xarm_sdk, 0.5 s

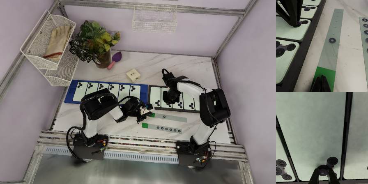R 279 -160 35, 0 1 -100, -7 -100 -1, 13. L 195 -46 14, 16 -86 -48, -98 -17 -1, 2. Camera -158 34 919, 49 1 -87, 7 -100 2
right.set_servo_cartesian([279.3, -160.3, 34.6, -179.4, 0.0, -4.1])
right.set_gripper_position(124)
left.set_servo_cartesian([195.5, -45.6, 13.7, -178.5, -61.4, -81.4])
left.set_gripper_position(16)

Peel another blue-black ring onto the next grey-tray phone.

right.set_servo_cartesian([276.8, -161.9, 25.8, -179.9, 0.2, -4.1])
right.set_gripper_position(88)
left.set_servo_cartesian([193.6, -42.7, 6.0, -180.0, -59.7, -80.0])
